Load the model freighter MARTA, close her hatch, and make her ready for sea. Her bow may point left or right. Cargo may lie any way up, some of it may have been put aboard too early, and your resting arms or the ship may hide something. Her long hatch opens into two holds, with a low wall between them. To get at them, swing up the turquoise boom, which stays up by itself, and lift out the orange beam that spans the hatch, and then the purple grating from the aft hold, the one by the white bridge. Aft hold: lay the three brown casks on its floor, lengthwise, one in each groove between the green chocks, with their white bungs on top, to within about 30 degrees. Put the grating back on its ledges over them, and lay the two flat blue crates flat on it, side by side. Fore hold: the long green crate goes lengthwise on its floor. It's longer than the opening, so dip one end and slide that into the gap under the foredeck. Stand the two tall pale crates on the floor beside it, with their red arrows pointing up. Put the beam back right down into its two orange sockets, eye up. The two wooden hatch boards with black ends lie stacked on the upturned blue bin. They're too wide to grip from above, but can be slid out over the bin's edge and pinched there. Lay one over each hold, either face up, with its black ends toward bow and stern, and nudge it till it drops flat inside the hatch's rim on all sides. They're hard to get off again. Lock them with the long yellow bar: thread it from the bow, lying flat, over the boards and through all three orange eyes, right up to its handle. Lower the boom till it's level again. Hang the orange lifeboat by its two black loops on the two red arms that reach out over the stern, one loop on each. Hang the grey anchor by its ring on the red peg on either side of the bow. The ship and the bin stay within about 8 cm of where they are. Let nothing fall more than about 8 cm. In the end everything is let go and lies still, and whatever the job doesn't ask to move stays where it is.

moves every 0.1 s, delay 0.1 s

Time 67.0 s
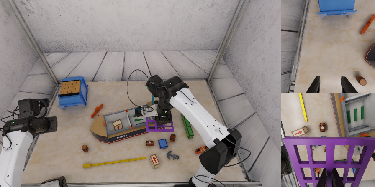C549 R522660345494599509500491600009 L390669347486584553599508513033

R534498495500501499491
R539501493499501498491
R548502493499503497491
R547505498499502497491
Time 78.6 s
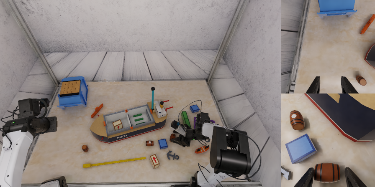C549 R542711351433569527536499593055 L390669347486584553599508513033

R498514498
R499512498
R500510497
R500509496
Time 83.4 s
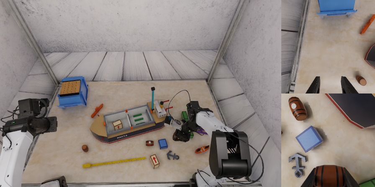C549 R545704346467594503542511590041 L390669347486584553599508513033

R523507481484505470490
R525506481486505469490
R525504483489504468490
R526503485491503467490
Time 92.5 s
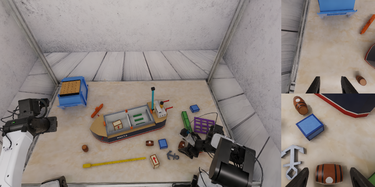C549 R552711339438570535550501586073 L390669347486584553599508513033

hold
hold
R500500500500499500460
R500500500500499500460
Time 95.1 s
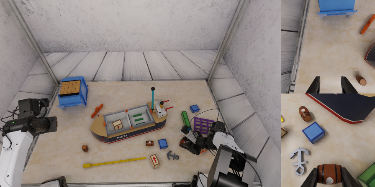C549 R552704339438571535550501587041 L390669347486584553599508513033

hold
R490484488493503499490
R479468475485505497490
R470455466481508495490
R468455460477511495490
R470467462473517494490
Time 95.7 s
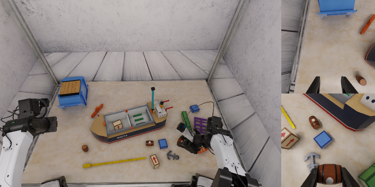C549 R544689334443576531550502586041 L390669347486584553599508513033

R473476468471521493490
R474487488474524491490
R475493506478527489490
R486500515485524490490
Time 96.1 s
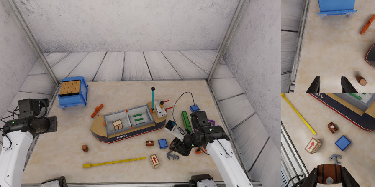C549 R531680325452586518559516579041 L390669347486584553599508513033

R485503525490524490490
R482503531494523490490
R473498535497519490490
R470498541500519492490
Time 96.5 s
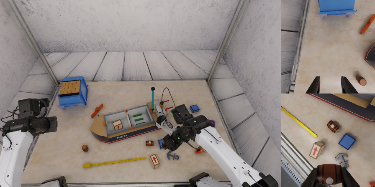C549 R524682330465593511572519566041 L390669347486584553599508513033

R470499542502519492490
R469500542503519493490
R478500534504515495490
R482502537505514496490
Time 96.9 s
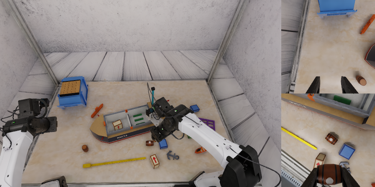C549 R513682339475596513582514555041 L390669347486584553599508513033

R483504540505513496490
R477505546506512495490
R476507550506511496490
R479507551506510497490
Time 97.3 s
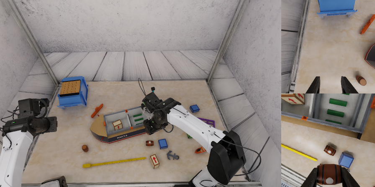C549 R507683349481597516588509547041 L390669347486584553599508513033

R481507553507510497490
R488505540506508498490
R489505539506508498490
R489505542506508498490
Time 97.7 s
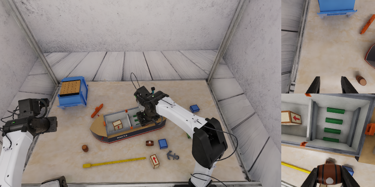C549 R502684360485597520591506541041 L390669347486584553599508513033

R485506550506508498490
R490508539505507498490
R494509535504507498490
R497506533505507498490
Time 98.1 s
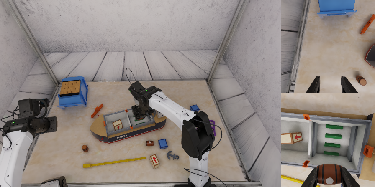C549 R496685369486596523593504537041 L390669347486584553599508513033

R495504537505506498490
R497507534505506498490
R499508528504505498490
R501508524503505498490
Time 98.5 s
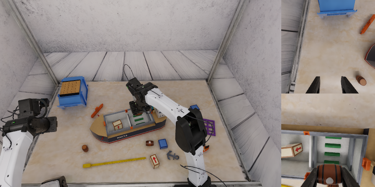C549 R493685377487595527594504533041 L390669347486584553599508513033

R501507522503505498490
R502507520503504498490
R503508518503504498490
R503508518503504498490
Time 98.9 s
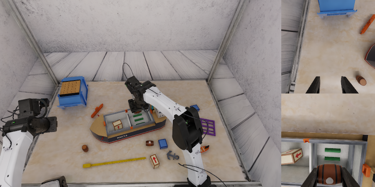C549 R492685380487595528595503532041 L390669347486584553599508513033

R502508520503504498490
R502508520503504498490
R503508517502503498490
R505508514502503498490
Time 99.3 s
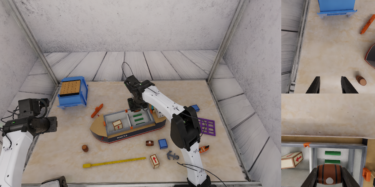C549 R491686383488595529595503530041 L390669347486584553599508513033

R506507512502503498490
R505507512502503498490
R505507512502503498490
R505507512502503498490
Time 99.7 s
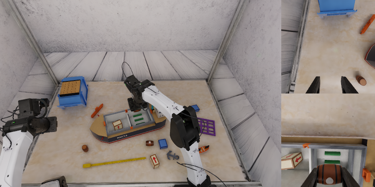C549 R491686383488595529595503530041 L390669347486584553599508513033

R504507510502502498490
R502504508
R499500505
R498499503
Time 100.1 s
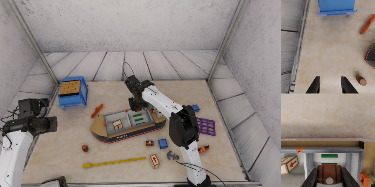C549 R493688385491595530596501528041 L390669347486584553599508513033

R499499502
hold
hold
hold
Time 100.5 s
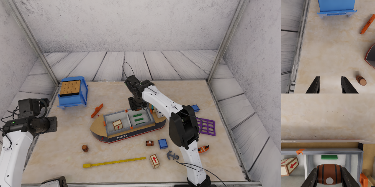C549 R492687386490595531596501528041 L390669347486584553599508513033

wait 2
R498510502501500501490
R496520505502500502490
R497531505
R499536502
R499526502
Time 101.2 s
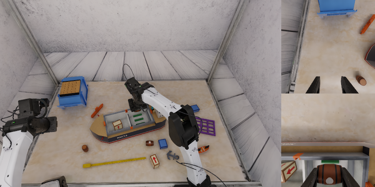C549 R492694387490594532596501528041 L390669347486584553599508513033

R500524501500500500490
R500522500
R502523498
R502522498499500499490
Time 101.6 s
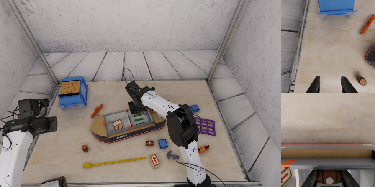C549 R491700387489594532596501528041 L390669347486584553599508513033

R502519497
R503517497498500499490
R504516496
R504515495
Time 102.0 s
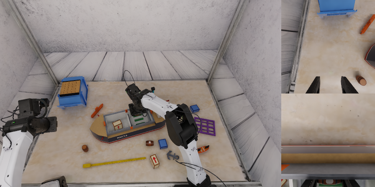C549 R491703387489594532596501528041 L390669347486584553599508513033

R503512495
R503510495
R503510496
R503513495
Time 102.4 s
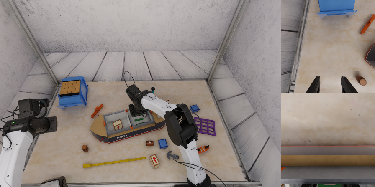C549 R492704387489594532596501528041 L390669347486584553599508513033

R503515495
R503515495
R503513495
R503510495
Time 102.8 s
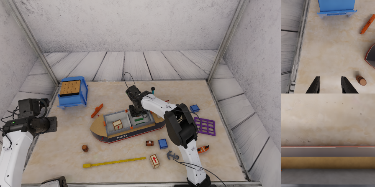C549 R492706387489594532596501528041 L390669347486584553599508513033

R503508495
R503508495
R503508495
R503507495
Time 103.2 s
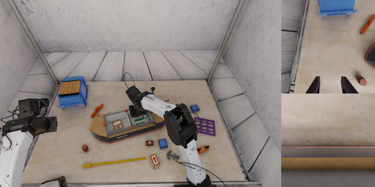C549 R492707387490594532596501528041 L390669347486584553599508513033

R502505497
R501502498
hold
hold
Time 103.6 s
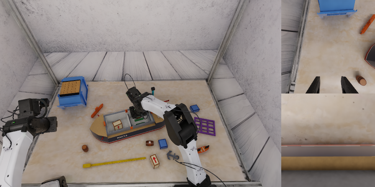C549 R493708386490595531596501527041 L390669347486584553599508513033

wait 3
R499499500499500500521
R499499500499500500521
R499499500499500500515
hold
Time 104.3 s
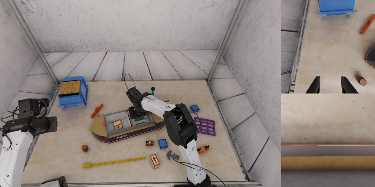C549 R493709386491595530596501527060 L390669347486584553599508513033

R499498501
R499498501
R499493501
R500488500
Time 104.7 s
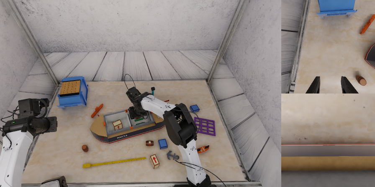C549 R493708386491595530596501528060 L390669347486584553599508513033

R501479499
R501472499
R502463498
R502456498
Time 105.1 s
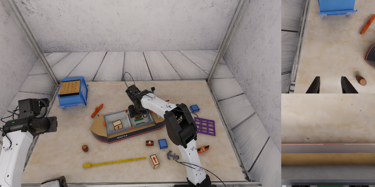C549 R492703387491595529596501528060 L390669347486584553599508513033

R500452492
R498451487500501499500
R495451478500502499500
R493450472501503500500
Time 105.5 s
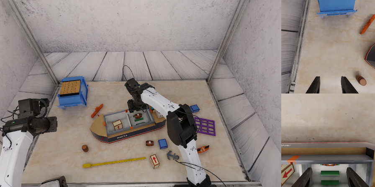C549 R491691387491595530596501526060 L390669347486584553599508513033

R490453468501503500500
R491451466502503500500
R494448468503504500500
R497448467503505500500
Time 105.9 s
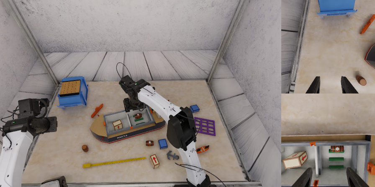C549 R486681379491595529597502526060 L390669347486584553599508513033

R501458474503505500500
R504460473503505501500
R508460471503506501500
R507454468505507501500
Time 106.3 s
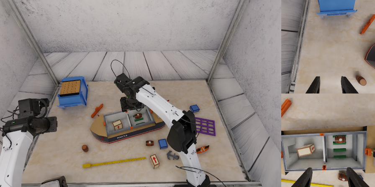C549 R485672372491595529598502522060 L390669347486584553599508513033

R516452469507508503500
R527455470508509503500
R532465476507510503500
R538477480506510501500
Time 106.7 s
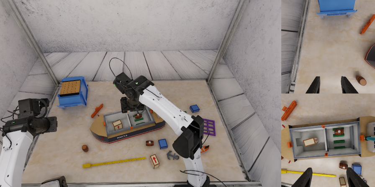C549 R490660362490594534599505517060 L390669347486584553599508513033

R542489485505510500500
R547495488505511500500
R535493495506509501500
R533490494508508502500 L507507496497496500500
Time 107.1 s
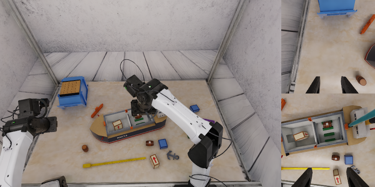C549 R503659357494594535600503508060 L390669347486584553599508513033

R534492491508508502500 L515515492494492499500
R542495486507509501500 L521522487491488498500
R534492491507508502500 L514521486492488498500
R533492491508507502500 L512522483493484501505
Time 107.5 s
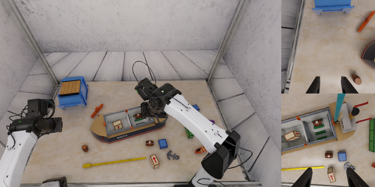C549 R513658353495592538600504501060 L397673346485586549598507517033

R535496490508507501500 L513525482493482504505
R542499486507508500500 L519528479493482506500
R545497489508508501500 L515527479498479508505
R546498493509507501500 L511525479503478510505
